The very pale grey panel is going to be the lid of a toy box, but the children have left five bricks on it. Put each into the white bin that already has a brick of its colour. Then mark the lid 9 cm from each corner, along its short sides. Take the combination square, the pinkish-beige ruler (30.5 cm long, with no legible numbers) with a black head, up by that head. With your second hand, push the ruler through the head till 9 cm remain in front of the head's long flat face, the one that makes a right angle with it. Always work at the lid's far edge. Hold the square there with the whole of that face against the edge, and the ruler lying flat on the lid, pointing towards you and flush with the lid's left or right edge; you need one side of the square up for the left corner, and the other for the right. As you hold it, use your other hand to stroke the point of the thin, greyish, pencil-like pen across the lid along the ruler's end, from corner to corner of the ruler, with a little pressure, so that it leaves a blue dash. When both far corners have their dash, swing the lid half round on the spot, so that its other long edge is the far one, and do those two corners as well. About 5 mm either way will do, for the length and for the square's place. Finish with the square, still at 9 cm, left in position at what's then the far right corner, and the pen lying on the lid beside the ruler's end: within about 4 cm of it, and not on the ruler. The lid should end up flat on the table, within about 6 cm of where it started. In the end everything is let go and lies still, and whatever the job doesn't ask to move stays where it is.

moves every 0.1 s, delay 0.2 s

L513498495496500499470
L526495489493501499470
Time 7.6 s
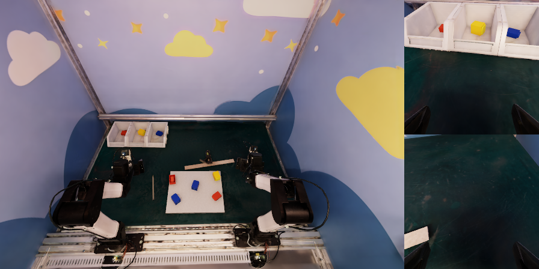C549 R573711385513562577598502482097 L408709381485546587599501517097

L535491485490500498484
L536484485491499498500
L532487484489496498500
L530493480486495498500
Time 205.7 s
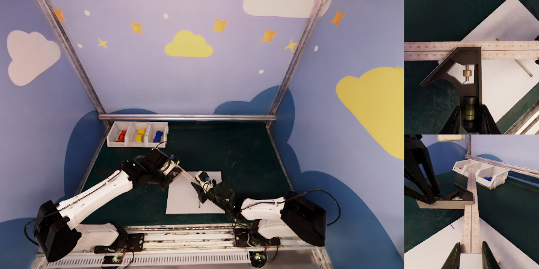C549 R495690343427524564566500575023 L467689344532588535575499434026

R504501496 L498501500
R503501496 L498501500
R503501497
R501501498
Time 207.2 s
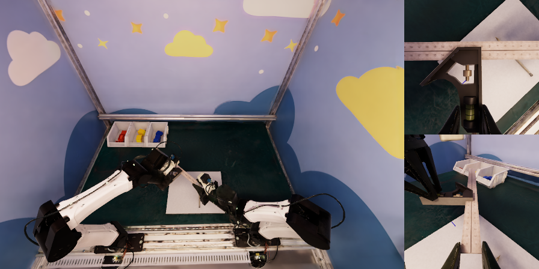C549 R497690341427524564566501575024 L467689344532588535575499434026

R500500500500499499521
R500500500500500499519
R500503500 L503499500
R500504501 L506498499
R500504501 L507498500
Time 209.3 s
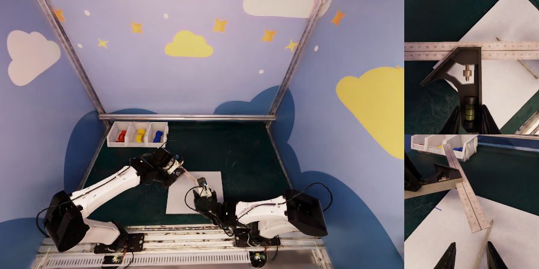C549 R499700337463549579592506539035 L472695349531590529569499427026

R517520504492525493500 L536501532505521496490
R517518503494521493500 L536503530504521496490
R518515503496518493500 L535505528503522496490
R517513503497516493500 L535505527502522496490
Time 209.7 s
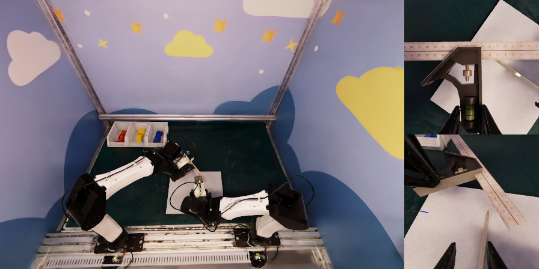C549 R499704338482559579598506518035 L483698359538589525555500417026

R515512505498513494500 L535505526502522496490
R514513506500510494500 L535505525501522496490
R514514507501507494500 L534505524501522496490
R512514508501506495500 L533505522500522497490
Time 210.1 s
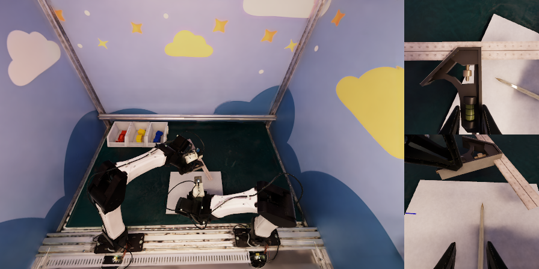C549 R500708338491563577600504508035 L494702369542588520539502408026

R511513509501506496500 L530507519498522497490
R509514509501505496500 L529508515497523498490
R508511507501504496500 L518505505496518498490
R508508505501504497500 L515507499495517498490
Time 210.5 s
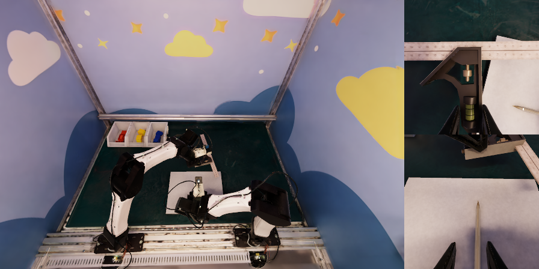C549 R501712339495564577600502504035 L505706381547587515522505403026

R508504503502503497500 L512507495494515499490
R508504503502503497500 L515507497494515498490
R508504503501502497500 L512505495494512497490
R509504503501502496500 L506506486493510498490
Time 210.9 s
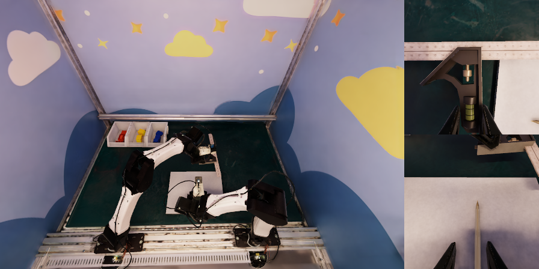C549 R500713340496564577600503503035 L510709385548587511511507401026

R509503502501502496500 L503506480492508498490
R508503501501502496500 L503505479493507497490
R507501501502501497500 L504507479493506497490
R505500501 L504509479493506497490
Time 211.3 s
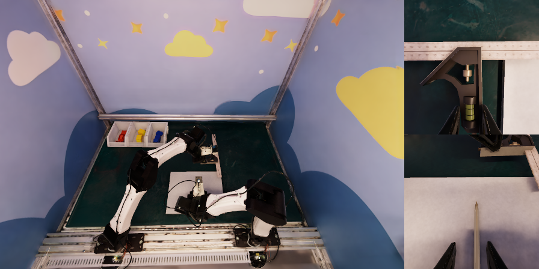C549 R501714340498564577600501502035 L511712386548587509507507400026

R504499501 L504508479493506497490
L505505481494506496490
L506504481494506496490
L505502482494506496490
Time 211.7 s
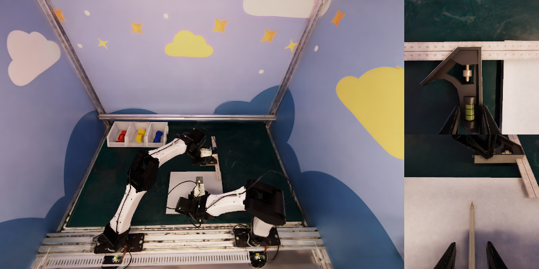C549 R503714341500563578600499501035 L511715384547588508506505400026

L505499483494505496490
L504498484494505496490
L503498484494505496490
L503499484494505497490
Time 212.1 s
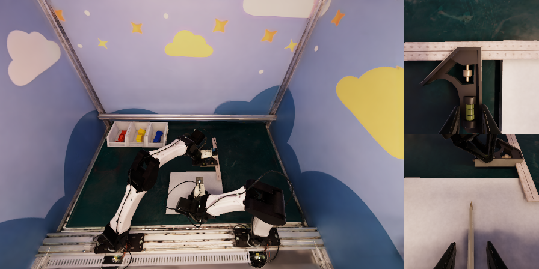C549 R503714341500563578600499501035 L511716384547588507505505400026

L503499484494505497490
L503498485494504497490
L502497487495503497490
L501497489496502498490
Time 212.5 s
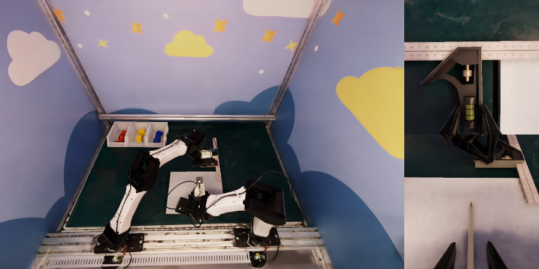C549 R503714341500563578600499501035 L512716383549587505503504400026

L500496493497501499490
L500494497
L500493500
L500493502
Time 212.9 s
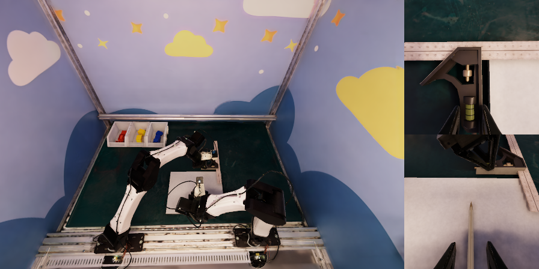C549 R503714341500563578600499501035 L512718379550587500502499400026

L500493502
L501493502
L501493502
L501493502
L501493502
L501494502
L501494502
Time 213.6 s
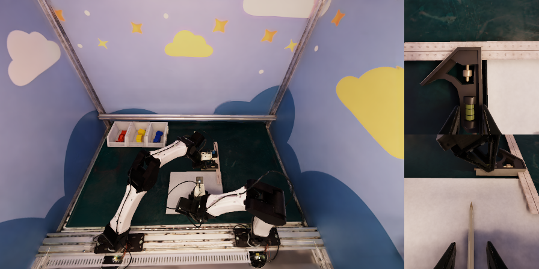C549 R503714341499563578600499501035 L512717379550587499502498400026

L501496502
L501498502
hold
hold
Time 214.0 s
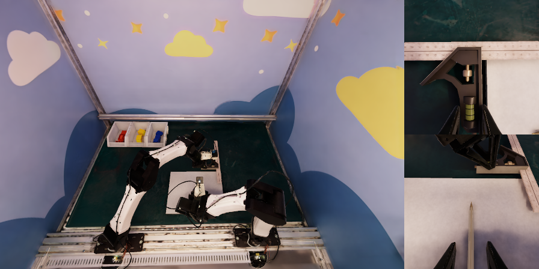C549 R503714341499563578600499501035 L512716379550587500502499400026

hold
hold
hold
L500502500
